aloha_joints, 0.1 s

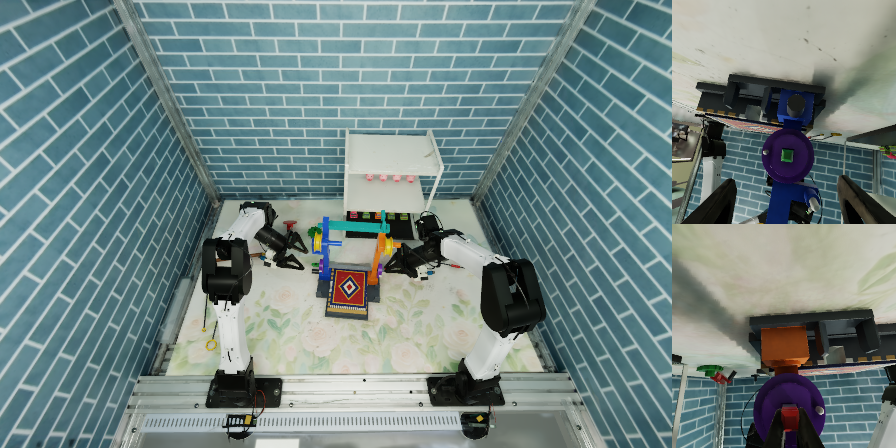R joints 11 104 70 -42 -43 113, 339 -122 89, 3 71 -71, -99 9 5, 10. L joints -3 126 103 -81 48 -84, 369 161 105, -21 -74 -64, 98 -11 -19, 71. Camera -122 58 892, 63 -1 -78, -1 -100 0
[-0.046, 2.202, 1.790, -1.422, 0.846, -1.472, 0.77, 0.190, 1.818, 1.221, -0.737, -0.754, 1.966, 0.11]

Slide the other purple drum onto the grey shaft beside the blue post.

[0.026, 2.139, 1.730, -1.435, 0.685, -1.206, 0.34, 0.190, 1.818, 1.221, -0.737, -0.754, 1.966, 0.00]
